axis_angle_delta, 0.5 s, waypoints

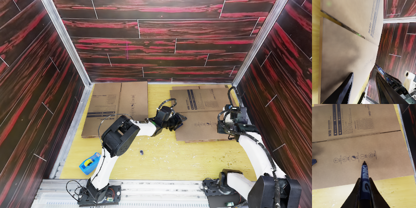R 275 -348 127, 55 -8 -83, -15 -99 -1, 18. L 357 -154 65, 30 -85 -44, 15 -41 90, 49. Camera -120 35 874, 61 -3 -79, -6 -100 -1

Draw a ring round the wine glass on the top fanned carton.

right position: -0.2 -0.1 -0.3; rotation: -0.61 -0.58 -0.54 1.1; gripper: 0.0
left position: -0.3 0.1 -1.3; rotation: 0.80 0.58 0.15 2.0; gripper: 5.0
